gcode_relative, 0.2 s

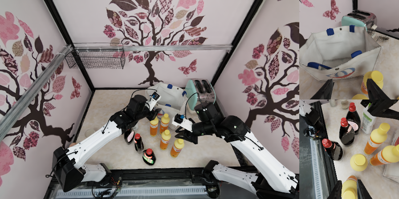R 144 -98 289, 14 68 -72, 95 -29 -8, 26. L 308 0 296, 62 -64 -45, -75 -66 -10, 51. Camera -107 49 856, 64 -2 -76, -3 -100 0

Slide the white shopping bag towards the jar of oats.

T1 G91 G1 X1.8 Y-6.6 Z2.2 A0.1 B-0.2 C-0.3 S32.9
T2 G91 G1 X24.7 Y-2.7 Z0.5 A1.1 B0.4 C-0.6 S46.7
